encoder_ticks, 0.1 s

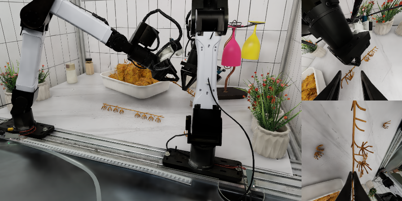R joints 11 116 99 -87 -18 111, 314 -190 111, -29 25 -92, -93 17 34, 3. L joints -58 108 75 0 -6 18, 299 -150 159, 51 -67 -54, -86 -41 -31, 41. Camera -503 -342 385, 87 31 -37, 34 -94 -1
2169,3372,3171,1062,1843,3316,3,1392,3272,2904,2044,1981,2253,41

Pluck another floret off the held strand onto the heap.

2169,3372,3171,1062,1843,3316,0,1401,3294,2910,2046,1987,2250,41
